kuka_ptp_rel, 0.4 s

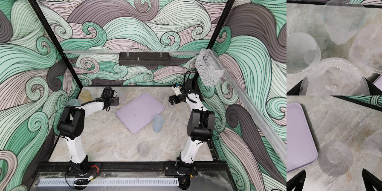R joints -8 107 84 -36 -16 -24, 468 -326 135, 54 20 -82, 34 -94 0, 97. L joints -16 112 74 -13 -15 -17, 489 196 82, 66 6 -75, 9 -100 0, 83. Camera -130 -64 879, 65 0 -76, 0 -100 0

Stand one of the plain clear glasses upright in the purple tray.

L: PTP_REL {A1 -3.69, A2 -6.68, A3 0.54, A4 -7.81, A5 -1.30, A6 -1.50}
L: GRIP(71.9)
